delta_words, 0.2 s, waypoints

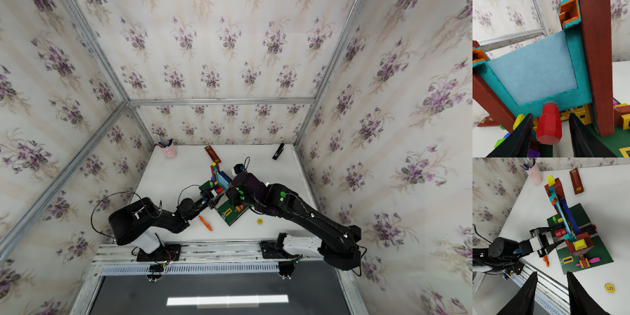R -17 575 296, -52 70 49, 85 36 39, 36. L -90 727 383, 75 0 66, 62 36 -70, 45. Camera 883, 0 76 65, 100 0 0

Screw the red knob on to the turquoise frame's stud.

R right 0 open 1 L left 1 down 1 tipnear 26 tipright 23 open 1
